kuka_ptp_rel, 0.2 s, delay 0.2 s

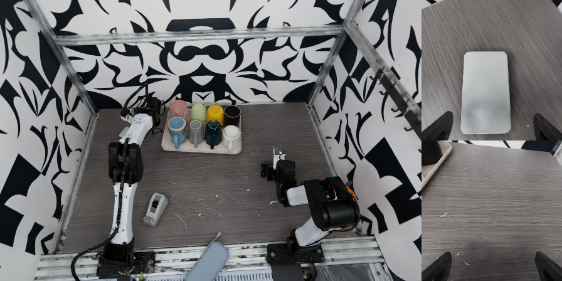R joints 5 91 19 41 9 -3, 362 -299 41, 86 -8 -50, -2 -99 13, 94. L joints -8 145 129 -56 -36 -65, 558 318 53, 31 55 -78, 88 -48 1, 90. Camera -161 16 983, 57 -3 -82, -6 -100 0

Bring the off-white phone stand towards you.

L: PTP_REL {A1 0.37, A2 0.49, A3 0.13, A4 0.66, A5 0.24, A6 0.50}
L: GRIP(89.1)
